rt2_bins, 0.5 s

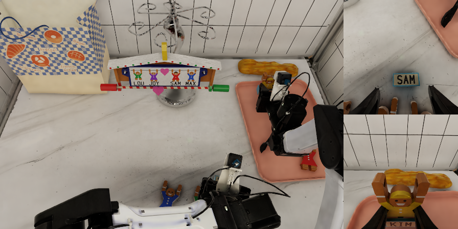R 548 -329 68, 99 -1 -15, -1 -100 0, 39. L 218 -138 57, 68 -17 -71, -26 -97 -2, 68. Camera 4 5 714, 56 -1 -83, -1 -100 1

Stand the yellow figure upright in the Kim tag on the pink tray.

0 128 128 120 128 128 128 255 128 128 128 128 128 128 67
